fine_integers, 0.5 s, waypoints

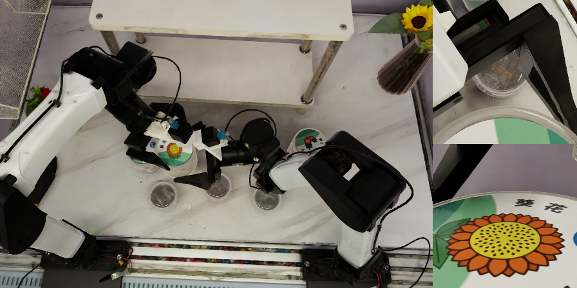R 203 87 148, -14 99 -1, 99 14 -2, 93. L 206 90 199, -28 -58 -76, -90 44 0, 82. Camera -41 -5 868, 36 1 -93, 4 -100 0
20334,8705,14777,-11207,-12718,-10863,9260,20625,8952,19883,13245,-21251,4838,8215

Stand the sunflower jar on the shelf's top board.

20519,8715,14864,-11269,-12663,-10880,4191,22288,8385,19975,15219,-20208,5465,4167
